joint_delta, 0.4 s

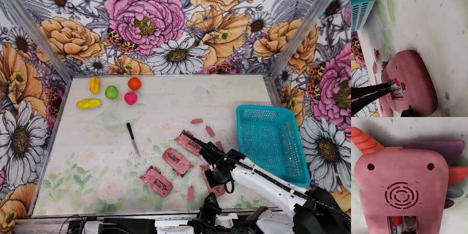R joints 38 84 46 -54 -1 22, 167 -173 38, -3 -1 -100, 28 -96 0, 2. L joints -93 123 69 -3 -54 41, 108 -153 31, 78 -37 -50, -43 25 -87, 0. Camera 31 6 843, 48 -2 -88, -3 -100 1

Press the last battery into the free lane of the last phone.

R498525470511496498501 L504515500487528507500
